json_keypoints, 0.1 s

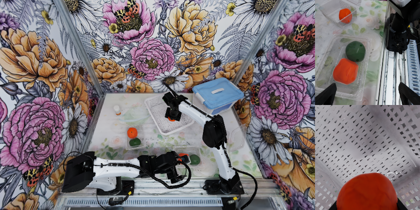R 417 -34 95, 23 1 -97, -27 -96 -8, 56. L 80 -55 130, 17 -77 -61, -98 -20 -1, 93. Camera -120 74 891, 64 0 -77, 0 -100 0
{"right": {"points": [388.5, -35.7, 211.6, 426.9, 1.9, 97.8, 406.3, -70.9, 92.1]}, "left": {"points": [59.6, 37.2, 203.7, 24.4, -66.8, 129.2, 135.3, -43.8, 130.7]}}

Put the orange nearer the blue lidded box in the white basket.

{"right": {"points": [404.7, -34.9, 157.4, 440.1, 1.2, 43.0, 421.4, -66.9, 37.6]}, "left": {"points": [59.6, 37.2, 203.7, 24.0, -66.9, 129.2, 135.4, -43.9, 130.7]}}
